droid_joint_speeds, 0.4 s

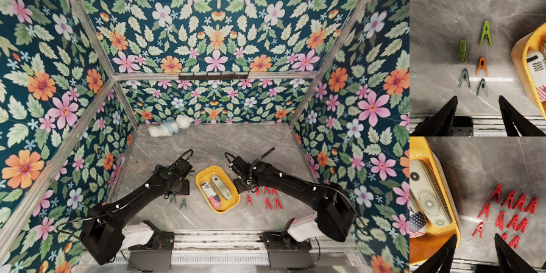R joints 44 86 59 -55 12 24, 226 -135 104, 23 -5 -97, 31 -94 12, 63. L joints -35 72 48 -56 -6 -34, 202 191 104, 19 1 -98, 1 -100 0, 67. Camera -109 54 904, 63 1 -77, 0 -100 -1

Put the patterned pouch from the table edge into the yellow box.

[-0.38, -0.35, -0.31, -0.03, -0.10, -0.06, 0.33, 0.00, 0.00, 0.00, 0.00, 0.00, 0.00, 0.28]
